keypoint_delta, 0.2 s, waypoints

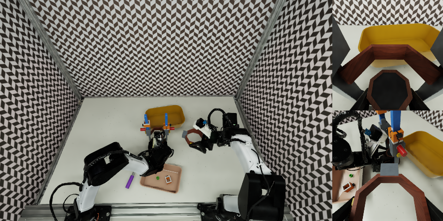R 129 707 405, -81 52 28, 36 6 93, 85. L -53 834 470, -3 32 95, 100 0 3, 52. Camera 892, -1 77 63, 100 1 0

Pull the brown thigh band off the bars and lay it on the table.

R512526493517504555492492476 L502501500460501499543501502
